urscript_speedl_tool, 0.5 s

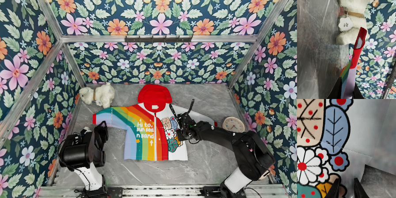R 203 876 403, -9 94 34, 96 -1 27, 25. L -266 829 455, -2 22 97, 5 -97 22, 14. Camera 902, 0 79 61, 100 0 0

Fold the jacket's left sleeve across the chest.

speedl(in_tool([-0.003, 0.002, 0.000, -0.01, -0.01, 0.03]), a=5) # right
rq_move(255) # right
speedl(in_tool([-0.048, 0.043, -0.008, -0.07, 0.04, 0.72]), a=5) # left
rq_move(228) # left
